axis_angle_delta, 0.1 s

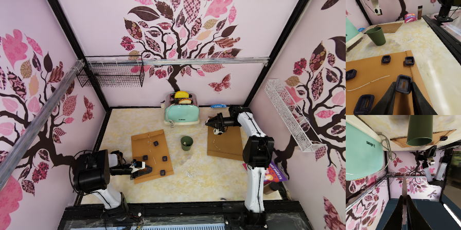R 461 -125 210, -3 98 -19, -100 -3 1, 9. L 215 217 49, 21 -89 -40, -98 -17 -14, 31. Camera -85 39 907, 65 5 -76, 8 -100 0

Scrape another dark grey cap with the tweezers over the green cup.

right position: 0.0 0.0 0.0; gripper: 0.0
left position: -0.9 0.0 -1.7; rotation: 0.00 1.00 0.00 5.4; gripper: 2.0
